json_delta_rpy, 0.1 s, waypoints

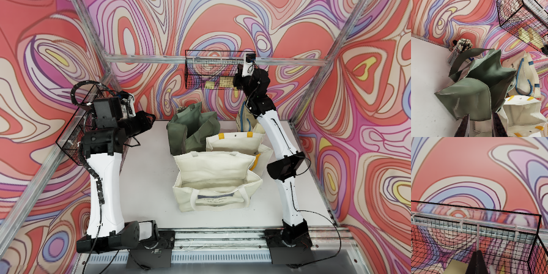R 618 -91 486, 96 22 16, 22 -98 2, 2. L 340 277 426, 80 -31 -51, -1 -86 52, 21. Camera -119 80 886, 63 -2 -78, -1 -100 1

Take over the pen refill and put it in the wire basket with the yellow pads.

{"right": {"position": {"x": 6.3, "y": -7.8, "z": -2.5}, "rotation": {"roll": -1.4, "pitch": 0.5, "yaw": 0.0}, "grip": 0.00}, "left": {"position": {"x": 0.2, "y": -0.3, "z": -0.6}, "rotation": {"roll": -0.2, "pitch": 0.6, "yaw": 0.1}}}
